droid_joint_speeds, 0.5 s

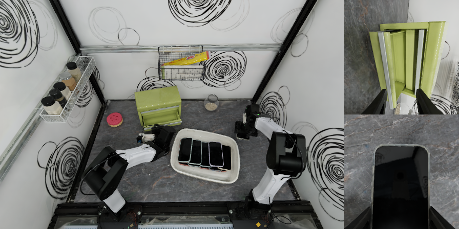R joints -8 105 72 -35 4 4, 413 -377 69, 36 -13 -92, -24 -97 4, 76. L joints -39 94 49 8 -47 -117, 394 141 138, 88 22 -41, 41 7 91, 40. Camera -126 64 887, 64 -1 -77, -2 -100 0

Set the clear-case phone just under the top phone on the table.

[0.00, 0.12, -0.17, 0.28, -0.01, 0.00, 0.40, 0.00, 0.00, 0.00, 0.00, 0.00, 0.00, 0.57]
